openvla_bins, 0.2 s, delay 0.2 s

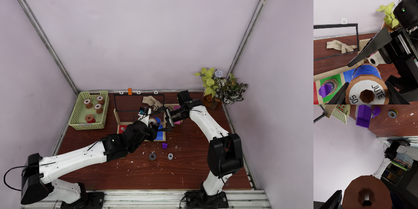R -8 89 756, -93 33 14, 31 94 -14, 74. L -22 91 729, 44 -35 83, 90 19 -40, 54. Camera 900, -1 -63 -77

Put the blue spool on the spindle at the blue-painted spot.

144 133 125 145 133 114 204 128 128 128 128 128 128 37
